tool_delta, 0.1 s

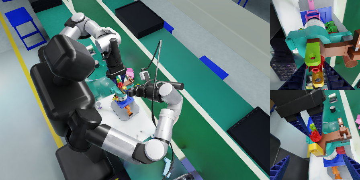R -21 847 551, -68 49 54, 73 41 55, 102. L -93 886 610, 12 97 -20, 87 0 50, 35. Camera 1228, 0 84 53, 100 0 0

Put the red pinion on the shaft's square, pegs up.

R500500500500500500501 L501500503500500500486
